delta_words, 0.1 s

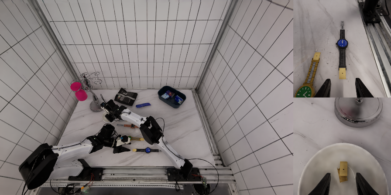R -302 830 534, -55 76 35, 55 1 84, 40. L -126 821 287, 84 54 -3, -2 -2 -100, 40. Camera 891, -1 75 66, 100 1 0

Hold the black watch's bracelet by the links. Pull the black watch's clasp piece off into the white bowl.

R right 3 up 19 near 3 tipaway 1 tipleft 1 open 1 L right 0 open 1
